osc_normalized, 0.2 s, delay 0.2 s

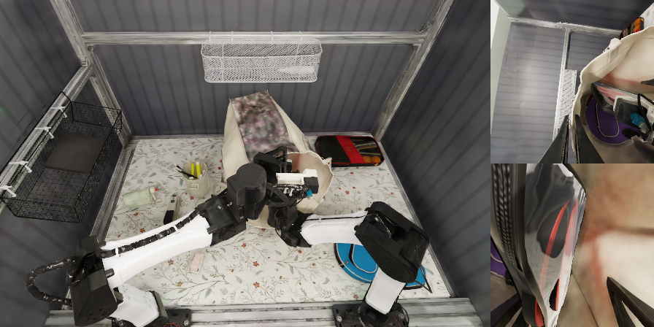R 387 -80 196, 98 -19 -6, -19 -98 -4, 94. L 303 -51 384, 87 -50 0, -6 -11 -99, 7. Camera -137 53 865, 64 -2 -77, -2 -100 0

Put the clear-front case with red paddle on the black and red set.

[0.027, 0.036, 0.002, 0.032, -0.006, -0.017, -0.69, 0.001, 0.002, 0.001, 0.000, 0.000, 0.000, 1.00]
